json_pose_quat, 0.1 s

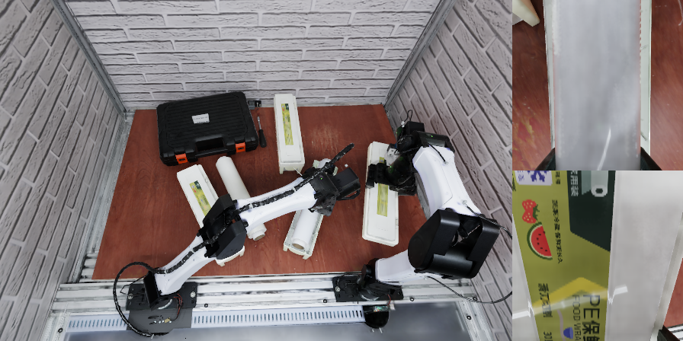R 265 -369 145, 5 -1 -100, -29 -96 0, 88. L 252 -165 91, 34 -13 -93, -43 -90 -3, 55. Camera -98 44 878, 51 -3 -86, -4 -100 1
{"right": {"position": [0.265, -0.369, 0.145], "rotation": [0.003, 0.989, -0.144, 0.028], "gripper": 0.088}, "left": {"position": [0.252, -0.165, 0.091], "rotation": [0.025, 0.957, -0.221, 0.184], "gripper": 0.055}}

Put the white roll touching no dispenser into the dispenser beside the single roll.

{"right": {"gripper": 0.047}, "left": {"position": [0.251, -0.168, 0.078], "rotation": [0.035, 0.956, -0.215, 0.196], "gripper": 0.014}}
